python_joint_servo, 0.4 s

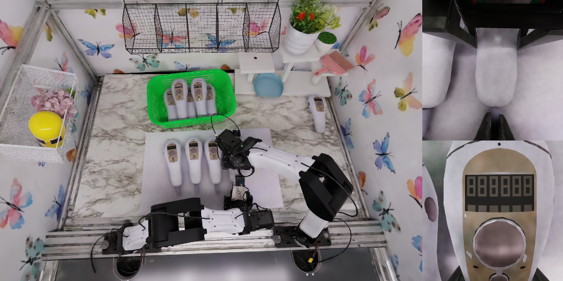R joints 44 105 67 -42 10 45, 279 -78 36, 24 0 -97, -4 -100 -1, 53. L joints -84 125 75 -33 -55 -79, 177 -76 21, 82 0 -57, -1 -100 -3, 9. Camera -39 40 894, 44 -3 -90, -3 -100 2
right.servo_j([0.760, 1.834, 1.177, -0.734, 0.178, 0.780])
right.gripper.move(0.053)
left.servo_j([-1.462, 2.177, 1.316, -0.572, -0.960, -1.378])
left.gripper.move(0.009)

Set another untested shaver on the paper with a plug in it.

right.servo_j([0.753, 1.799, 1.253, -0.855, 0.175, 0.769])
right.gripper.move(0.070)
left.servo_j([-1.506, 2.158, 1.363, -0.700, -0.953, -1.455])
left.gripper.move(0.030)
